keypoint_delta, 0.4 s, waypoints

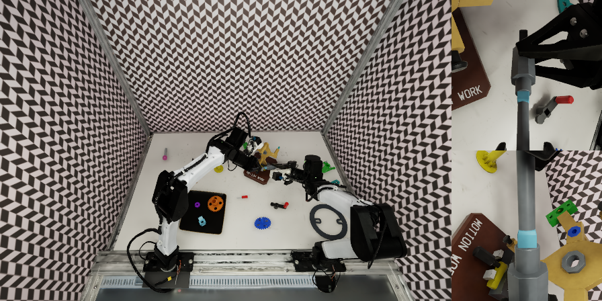R 215 732 482, -70 38 60, 11 -78 62, 22. L 128 690 458, 73 69 3, 50 -50 -71, 24. Camera 881, -1 78 63, 100 2 0

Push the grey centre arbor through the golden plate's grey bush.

R500501500502480515497514488 L491469519501500499495504505
